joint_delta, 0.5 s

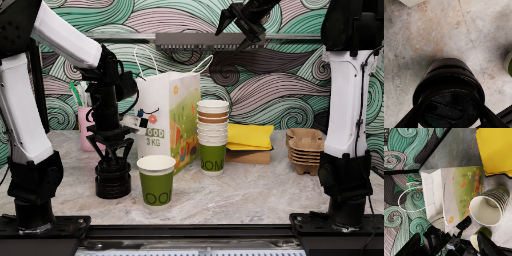R joints 21 95 115 -70 -21 61, 348 -103 366, 44 55 -71, -35 -62 -70, 70. L joints -26 80 50 -55 1 18, 208 194 83, 6 -5 -100, -71 -70 0, 71. Camera -586 6 403, 96 -1 -28, -1 -100 0

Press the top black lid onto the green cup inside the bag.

R483533506433575608510 L493456642305502493497
